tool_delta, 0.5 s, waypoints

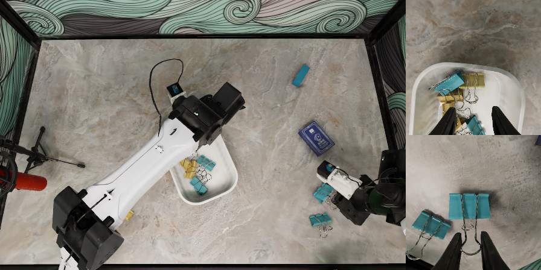R 346 693 50, -10 99 11, 71 -1 70, 20. L -37 652 224, -19 92 33, 87 0 49, 44. Camera 753, -1 95 30, 100 1 0

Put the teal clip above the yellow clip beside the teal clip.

R498497500502500500480 L501499500501500501501
